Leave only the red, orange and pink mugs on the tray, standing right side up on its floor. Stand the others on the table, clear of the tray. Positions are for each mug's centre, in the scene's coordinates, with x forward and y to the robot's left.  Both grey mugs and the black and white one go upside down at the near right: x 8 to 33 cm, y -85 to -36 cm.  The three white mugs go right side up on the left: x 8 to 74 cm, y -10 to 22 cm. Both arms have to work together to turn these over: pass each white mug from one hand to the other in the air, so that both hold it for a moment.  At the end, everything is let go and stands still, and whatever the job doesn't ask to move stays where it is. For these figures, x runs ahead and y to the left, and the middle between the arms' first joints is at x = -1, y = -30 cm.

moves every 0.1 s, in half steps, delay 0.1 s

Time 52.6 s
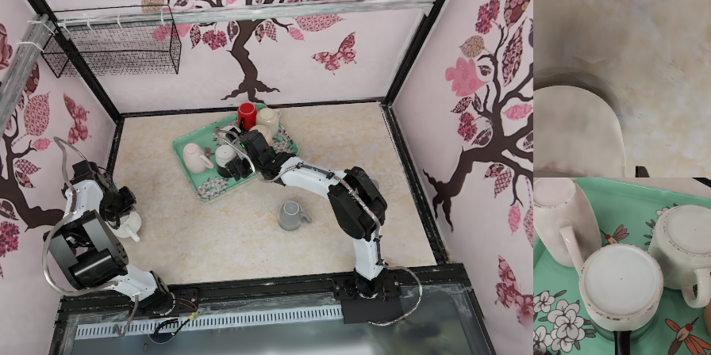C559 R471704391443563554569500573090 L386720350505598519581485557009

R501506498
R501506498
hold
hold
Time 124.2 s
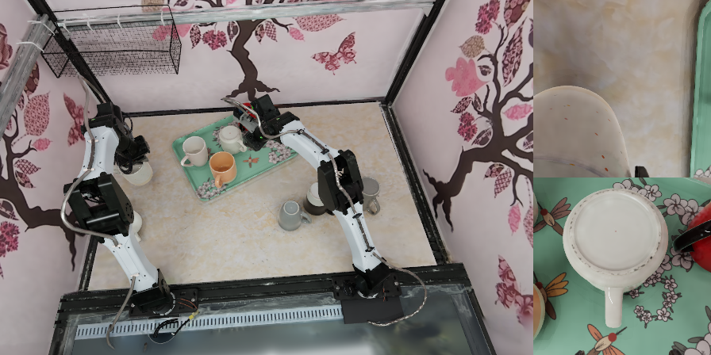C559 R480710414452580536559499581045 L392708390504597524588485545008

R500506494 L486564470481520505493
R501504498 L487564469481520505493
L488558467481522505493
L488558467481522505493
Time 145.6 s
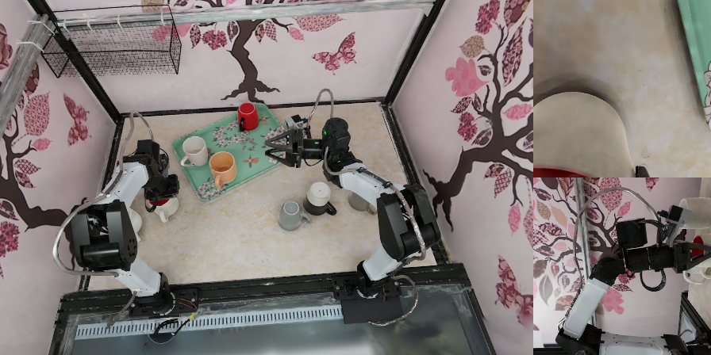C559 R498666375400501504501600498044 L417721363507599514598490517008

hold
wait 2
L499500502500500500538
L499500502500500500538
L500500504502500501527
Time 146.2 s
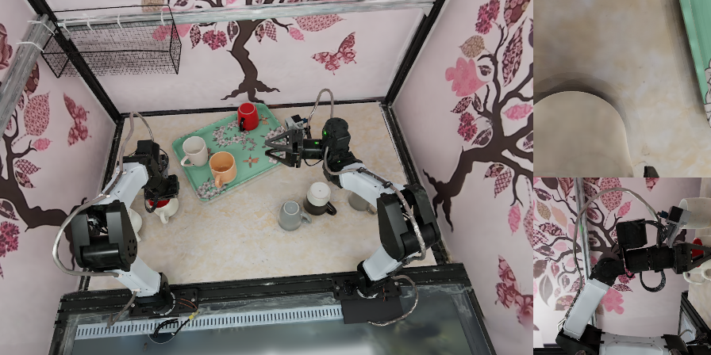C559 R498666375400501504501600498044 L417721363507599514598490517045

L500500504
L500500504
L498500504
L500468506
L500434506
L519400532513508501500
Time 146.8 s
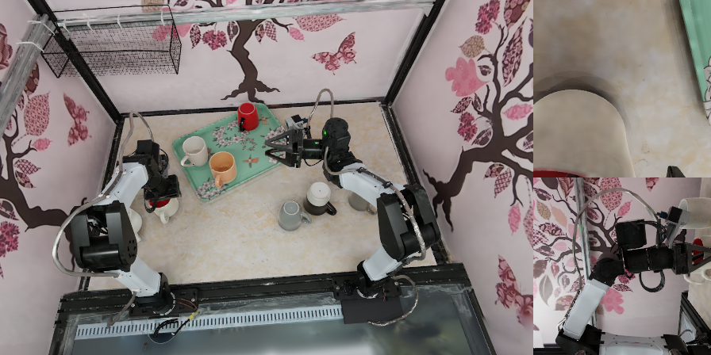C559 R498666375400501504501600498044 L417719363507599513598490517045

L536382554523516501500
L552410563523518501500
L556444563520518500500
L553470564517516501500
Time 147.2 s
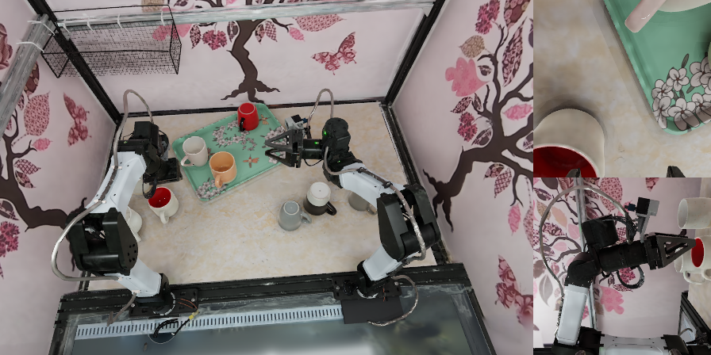C559 R498666375400501504501600498044 L424701374509596528599489507045

L537488550511510500500
L540496565513510501500
L544494577517510501500
L554490594524514499500
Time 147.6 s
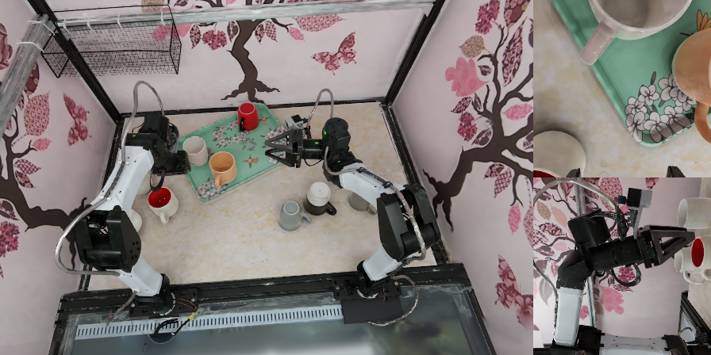C559 R498666375400501504501600498044 L430700379510594531599489500045

L543490579522510500500
L542492581522510499500
L544494586524510499500
L553494600528512501500
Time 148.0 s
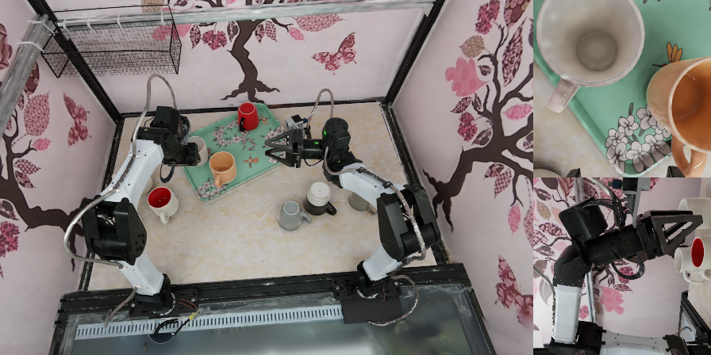C559 R498666375400501504501600498044 L437699388513592538599489493045

L545496584523510501500
L546498587524512499500
L546498591526512500500
L555500601530514500500
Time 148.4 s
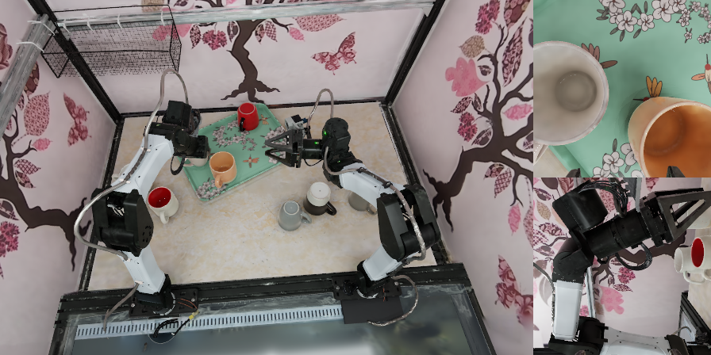C559 R498666375400501504501600498044 L444699398515588545599489487045

L549500586526512500500
L549500586528514501500
L550498593530514502500
L558502605532516501500
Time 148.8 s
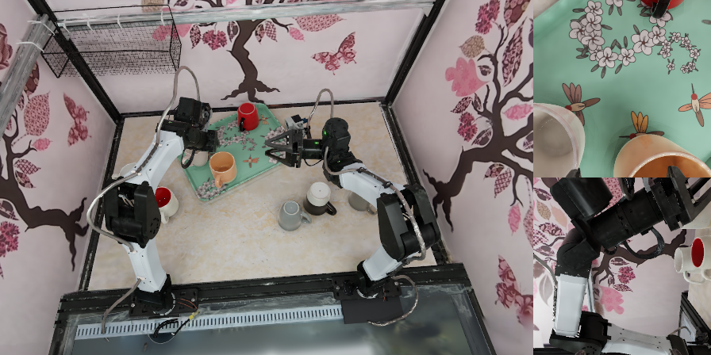C559 R498666375400501504501600498044 L452701409519584552597491479045

L549502586528512501500
L549504586528512501500
L552502589530514500500
L556500599533514499500
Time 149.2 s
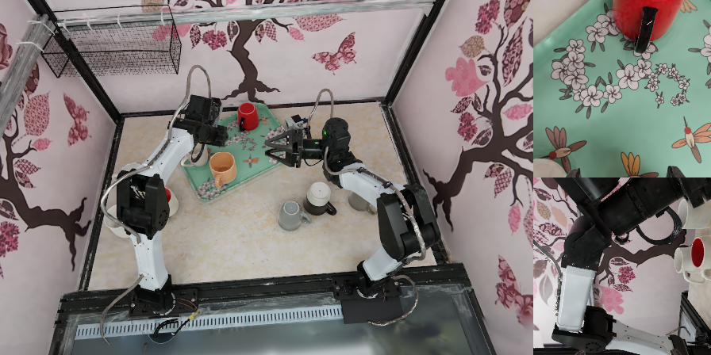C559 R498666375400501504501600498044 L457704417521580556596493473045

L549502584529512499500
L541510572524512499500
L534508564522510499500
L532508563522508499500
